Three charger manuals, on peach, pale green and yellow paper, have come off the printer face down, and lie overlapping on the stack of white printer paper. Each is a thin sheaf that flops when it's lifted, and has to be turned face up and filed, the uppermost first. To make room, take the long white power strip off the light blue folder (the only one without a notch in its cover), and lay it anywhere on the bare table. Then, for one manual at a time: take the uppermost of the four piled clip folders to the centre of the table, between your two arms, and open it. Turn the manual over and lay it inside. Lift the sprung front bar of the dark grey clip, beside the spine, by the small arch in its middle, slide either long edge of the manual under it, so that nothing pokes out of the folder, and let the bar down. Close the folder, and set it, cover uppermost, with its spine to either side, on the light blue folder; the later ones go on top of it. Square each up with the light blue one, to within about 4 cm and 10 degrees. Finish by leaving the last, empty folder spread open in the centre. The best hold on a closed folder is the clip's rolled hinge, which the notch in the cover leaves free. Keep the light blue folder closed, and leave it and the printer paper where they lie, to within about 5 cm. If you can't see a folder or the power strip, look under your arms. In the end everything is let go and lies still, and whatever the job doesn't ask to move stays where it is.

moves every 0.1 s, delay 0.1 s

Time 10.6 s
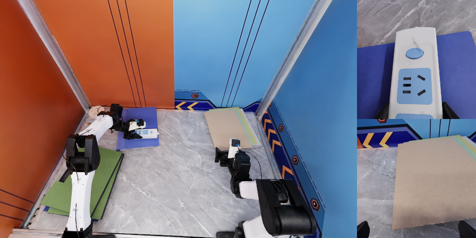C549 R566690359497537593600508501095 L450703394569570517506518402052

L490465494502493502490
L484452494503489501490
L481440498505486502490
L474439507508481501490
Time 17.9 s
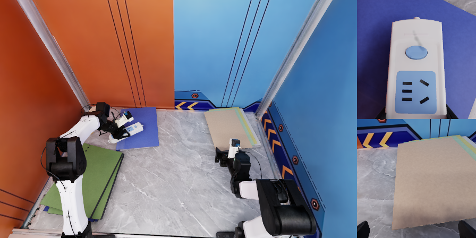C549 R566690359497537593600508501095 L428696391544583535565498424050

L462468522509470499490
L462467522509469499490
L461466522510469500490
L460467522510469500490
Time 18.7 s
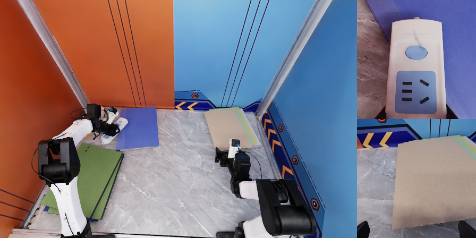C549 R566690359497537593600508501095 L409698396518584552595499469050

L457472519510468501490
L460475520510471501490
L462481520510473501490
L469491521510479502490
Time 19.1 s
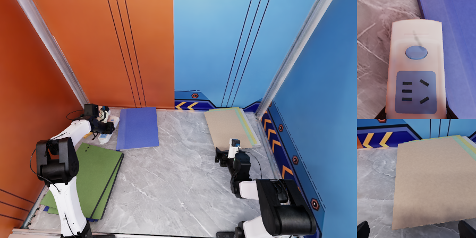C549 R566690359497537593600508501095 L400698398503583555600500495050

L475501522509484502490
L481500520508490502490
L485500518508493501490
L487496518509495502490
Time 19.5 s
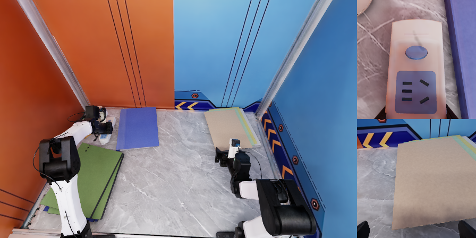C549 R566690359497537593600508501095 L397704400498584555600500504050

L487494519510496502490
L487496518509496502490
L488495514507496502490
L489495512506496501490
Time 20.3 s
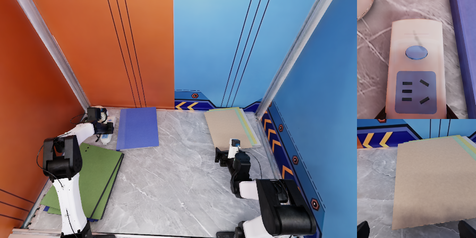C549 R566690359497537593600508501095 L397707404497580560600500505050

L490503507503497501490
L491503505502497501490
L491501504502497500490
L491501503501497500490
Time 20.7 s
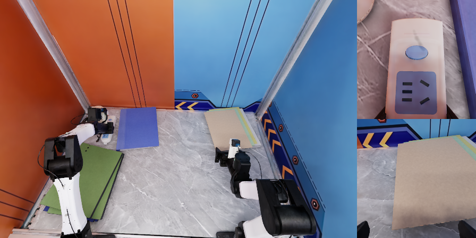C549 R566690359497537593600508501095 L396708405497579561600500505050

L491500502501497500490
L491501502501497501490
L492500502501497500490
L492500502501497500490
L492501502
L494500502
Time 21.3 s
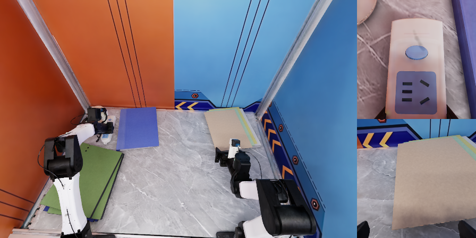C549 R566690359497537593600508501095 L396707406496579562600499507050

L495501501
L497501500
hold
hold
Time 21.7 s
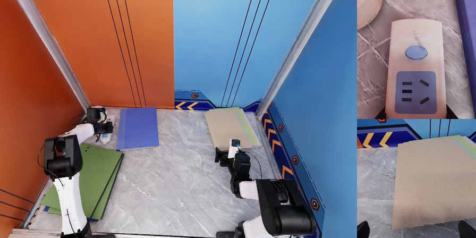C549 R566690359497537593600508501095 L395707406496578562600499508050

hold
L499501499500500501540
L499501499500500501540
L500500499500500501535
L500500500500500500500
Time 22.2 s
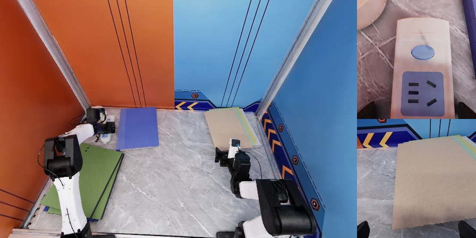C549 R566690359497537593600508501095 L393709406493578562600501509088

L500500500
hold
L502500500
L505500499
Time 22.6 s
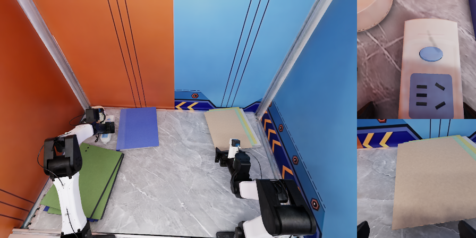C549 R566690359497537593600508501095 L391709406492578563599501510089

L506500499
L506500499
L506500499
L507486496499501500460
L508472494499501500460
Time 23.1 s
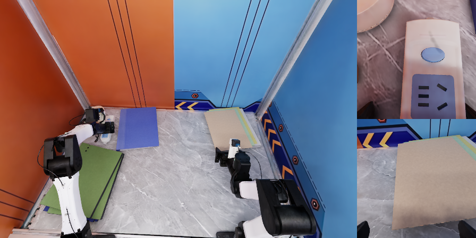C549 R566690359497537593600508501095 L391708407493578563599501510072

L508460491499501500460
L509446490500501500471
L510433491502501500472
L509422495505501500472
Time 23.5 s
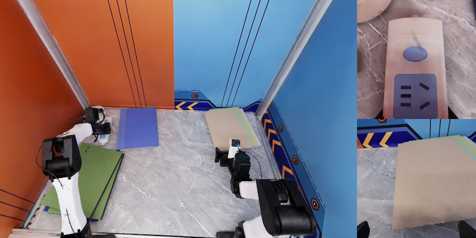C549 R566690359497537593600508501095 L392707402493583556599502511050

L508413500508501501472
L508409502510501501490
L501418482507503501490
L494430461505505501490
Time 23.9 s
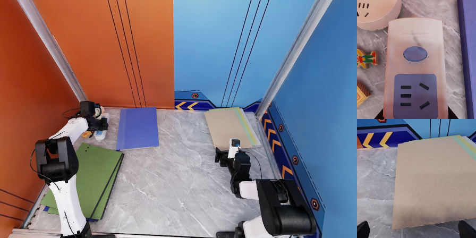C549 R566690359497537593600508501095 L392692400492582556599502511050

L487447438500510502490
L479463424496513502490
L479474422495516503490
L483480423494519502490
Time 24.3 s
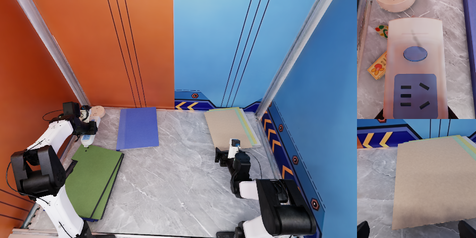C549 R566690359497537593600508501095 L382684378493586550600505506050

L488482424494521502490
L490482426494522502490
L491486427496521502490
L492492429496520502490
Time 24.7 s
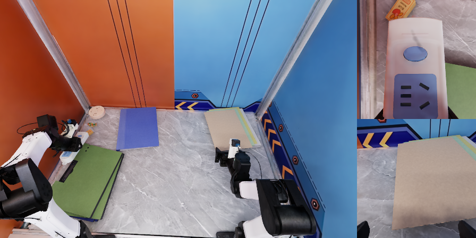C549 R566690359497537593600508501095 L372685353497592539600506493050

L494502434499517501490
L495510440501515501490
L502503464504512500490
L506495485505510501490
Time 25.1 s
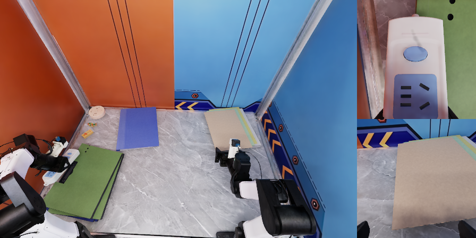C549 R566690359497537593600508501095 L365689333501593536599506484050

L509494497503508501490
L511494499502506500490
L512494500502504499490
L512494499502504499490
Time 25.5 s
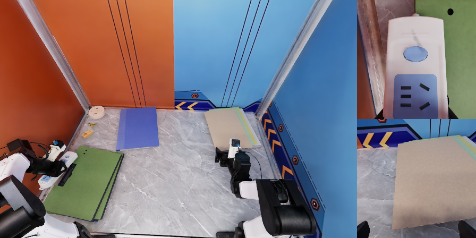C549 R566690359497537593600508501095 L365690332501593536598507480050

L510494499502503499490
L509494500
L506493502
L503494503
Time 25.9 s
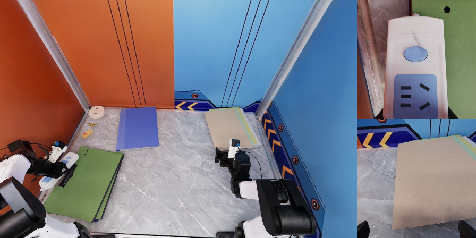C549 R566690359497537593600508501095 L367689331502593536597506478050

L500495503
L499497503
L498498503
L498498502
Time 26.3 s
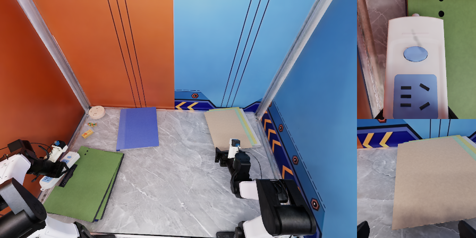C549 R566690359497537593600508501095 L368688331503593537597506477050

L498498502
L498498502
L498499502
L498499502
L498499502
L498499502
L498499502
L498499501
L498499501
hold
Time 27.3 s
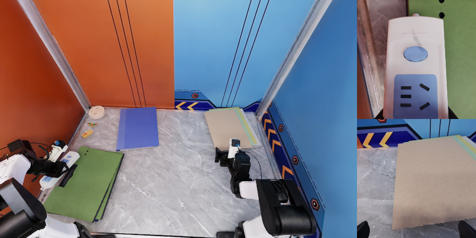C549 R566690359497537593600508501095 L368688332503593538597506477050

hold
L503499509500497500490
L507499516500496500490
L508499520500495501490
L504501514500495501490
L499503510499494501490
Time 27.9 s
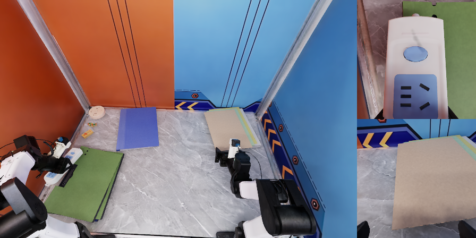C549 R566690359497537593600508501095 L372687337503592540597507478050

L498505508498494501490
L499505509498494501490
L500505510498495501490
L499506509497495501490
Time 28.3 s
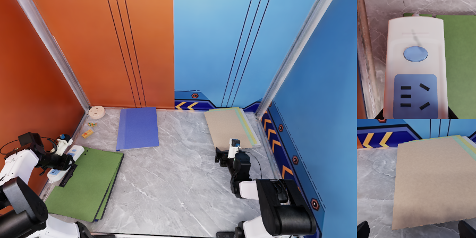C549 R566690359497537593600508501095 L373686340502591541598507482050

L498506508497495501490
L498506508497496501490
L497507505498496501490
L496506503498497501490
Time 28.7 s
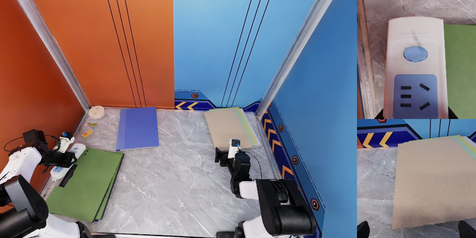C549 R566690359497537593600508501095 L374686342501591541598506484050

L495507501498497501490
L495507500497498501490
L496507500497498501490
L496507500497498502490
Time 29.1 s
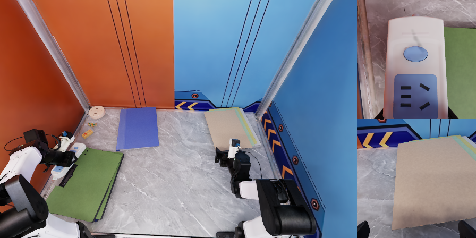C549 R566690359497537593600508501095 L374686342500591541599506485050

L496506500498499501490
L497503500
L498501500
hold
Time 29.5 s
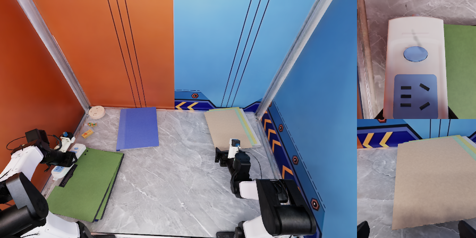C549 R566690359497537593600508501095 L373688342499592539599507486050

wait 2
L508500487500499500490
L516500475
L522500466500498500490
L519498470
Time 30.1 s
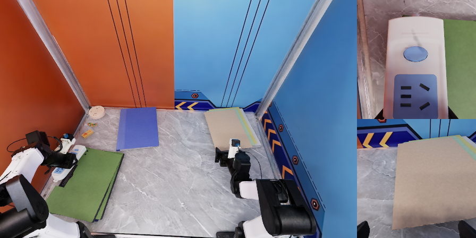C549 R566690359497537593600508501095 L376688338499592539599507486050

L516498475
L514502477499498499490
L516505476498498499490
L514504478
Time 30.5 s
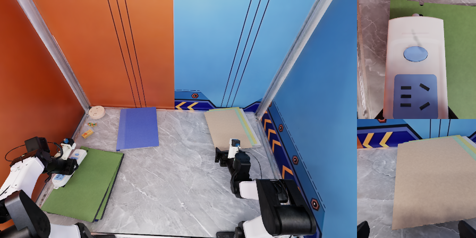C549 R566690359497537593600508501095 L379687332497592540599509488050

L512503480
L512504482
L512505482497499498490
L512505482497499498490
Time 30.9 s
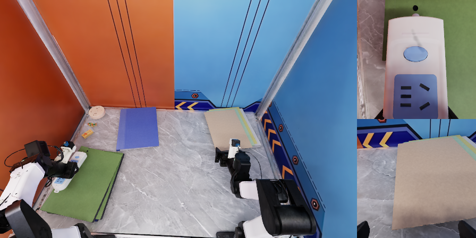C549 R566690359497537593600508501095 L381686329496591541599510489050

L512505482497499498490
L512505483497499498490
L510505485497499498490
L509506488497499498490
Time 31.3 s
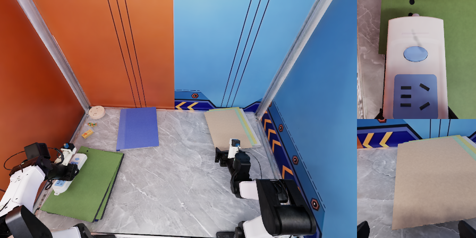C549 R566690359497537593600507501095 L382686327495591541599510490050

L508506489497500498490
L508506490497500498490
L508506490498500498490
L508506490498500498490
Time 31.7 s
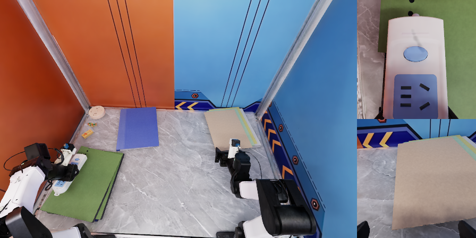C549 R566690359497537593600507501095 L382686326496591540599509490050

L507505491
L504502495
L502501499
hold
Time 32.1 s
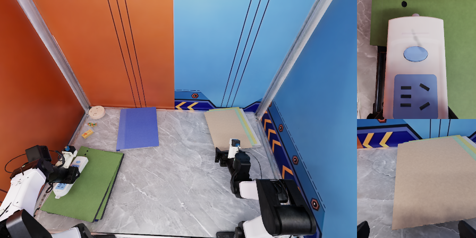C549 R566690359497537593600507501095 L384687324496592539599508490050

hold
L504500509500498500490
L506500517500497500490
L506500522500496500490
L498499519501495501490
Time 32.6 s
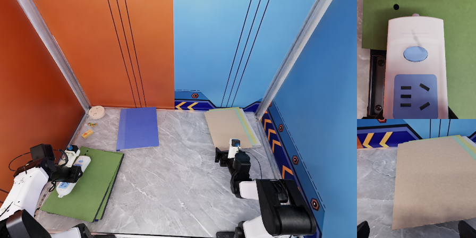C549 R566690359497537593600507501095 L388689326499593537599506490050

L493495520502494502490
L492492521503494503490
L493492522503495503490
L494493521503496503490
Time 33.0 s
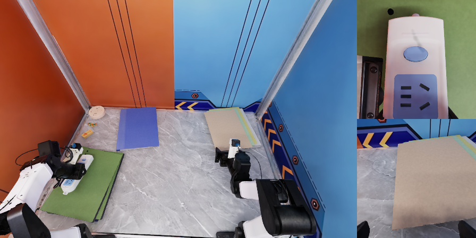C549 R566690359497537593600507501095 L389689329497593536600505494050

L493494519503496503490
L493494519503496503490
L493493520503496503490
L493493518503497503490
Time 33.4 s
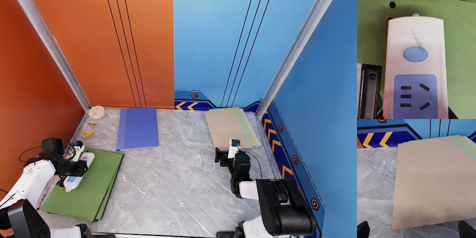C549 R566690359497537593600507501095 L389689331496593535600505496050

L492493515504498503490
L492494512503498503490
L492494511503499502490
L492494510503499502490
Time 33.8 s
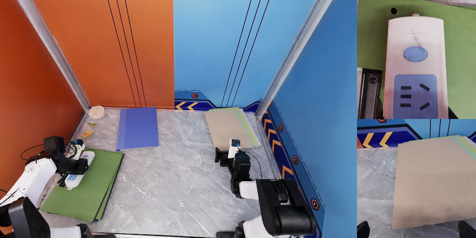C549 R566690359497537593600507501095 L389689333496593536600506497050

L492494510503499502490
L493495509503499502490
L495497507
L497499503
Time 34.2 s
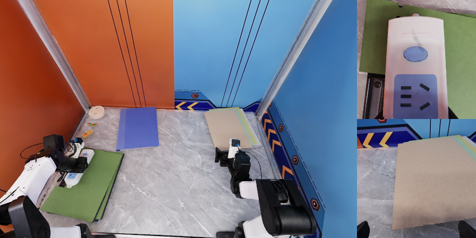C549 R566690359497537593600507501095 L388688335494592538600507498050

hold
hold
hold
L487500494500503500490
L473500488500505500490
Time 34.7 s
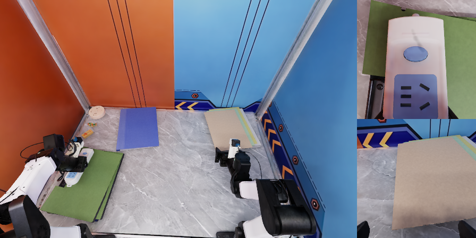C549 R566690359497537593600507501095 L388688335494592538600508498050

L464500484500507500490
L473500487499508500490
L483501489499511499490
L489501490499511497490
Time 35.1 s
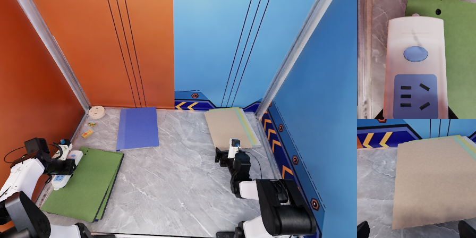C549 R566690359497537593600507501095 L374687332491592539599511498050

L491502490499510496490
L491502489499508497490
L496502491499508497490
L500502493500508496490
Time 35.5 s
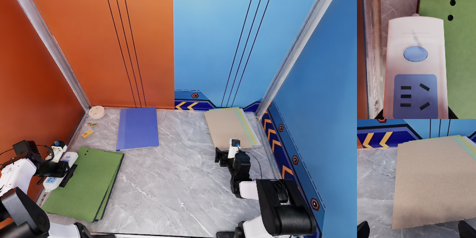C549 R566690359497537593600507501095 L369687329493592539599511492050

L500502494500507496490
L500502494500506496490
L500502494500505496490
L500501494500505496490
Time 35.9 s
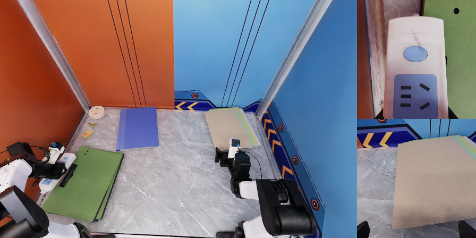C549 R566690359497537593600507501095 L366687328494592539599511489050

L503501495500505496490
L506501496500504495490
L508502497500504495490
L509502497499503495490
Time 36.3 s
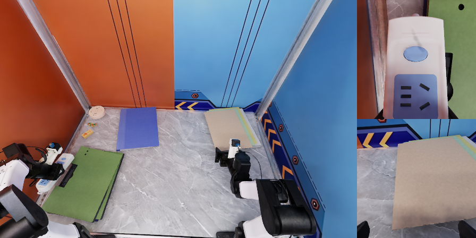C549 R566690359497537593600507501095 L364687328495592539599511487050

L508502497499502495490
L508502497500502495490
L507502497500502496490
L505502498
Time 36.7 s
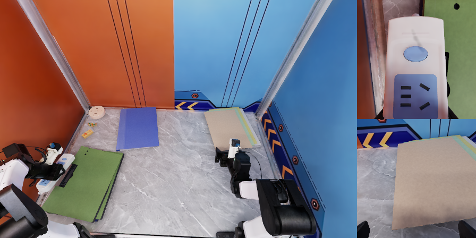C549 R566690359497537593600507501095 L365687327498592539599509486050

L504502499
L502501499
hold
hold
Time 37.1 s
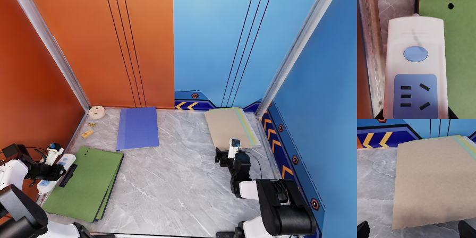C549 R566690359497537593600507501095 L366687327499592539599507485050

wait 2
L505501510500498500490
L508501519500496500490
L509501524500495501490
L504499520500495502490
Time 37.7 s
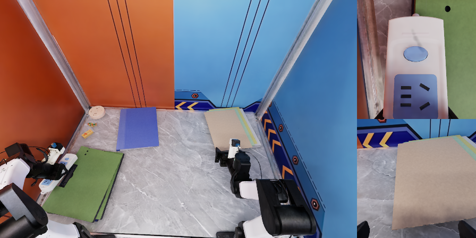C549 R566690359497537593600507501095 L370689330502593538599504485050

L498496518501494503490
L496494517501494504490
L496495518501494504490
L498495517501495504490
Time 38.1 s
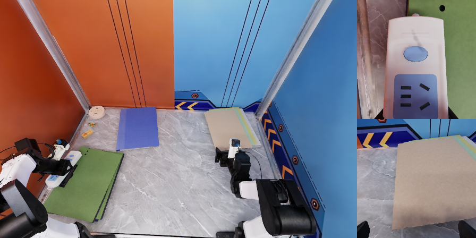C549 R566690359497537593600507501095 L372689334501593537599504488050

L497496515501495504490
L496495514501496504490
L496495515502496504490
L496495515502496504490
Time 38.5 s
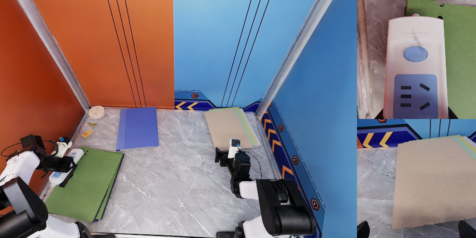C549 R566690359497537593600507501095 L373689337500593537599503491050

L496495512502497505490
L494495509501497505490
L493495508501497505490
L493495507501498504490
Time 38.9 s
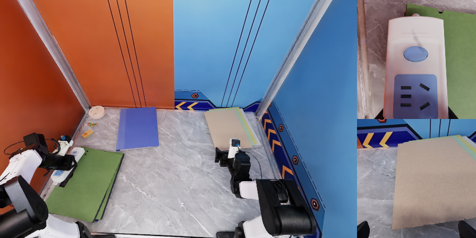C549 R566690359497537593600507501095 L373689338499593537600504492050

L494495507502498504490
L494495506502498504490
L495496506502499504490
L496496504501499503490
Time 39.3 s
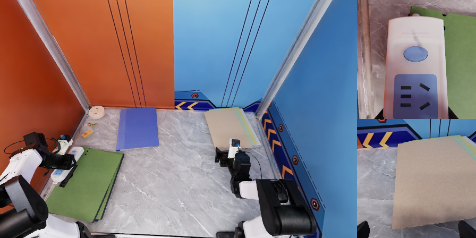C549 R566690359497537593600507501095 L372689339497593538600506493050

L497497503
L498498502
hold
hold
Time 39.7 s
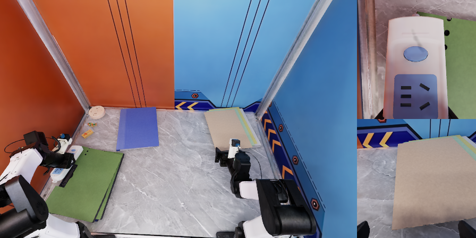C549 R566690359497537593600507501095 L372688340495592538600508494050

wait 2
L503500508500498499490
L505500514500497499490
L506500519500496499490
L504501516500495500490
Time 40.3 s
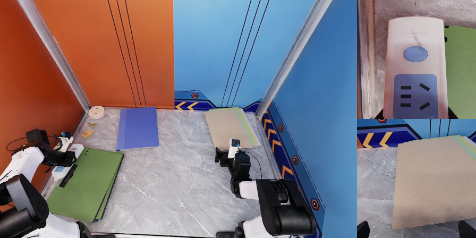C549 R566690359497537593600507501095 L373687344495592539600508495050

L502502512499495500490
L500502510499495500490
L499502509499495500490
L500502508499496500490
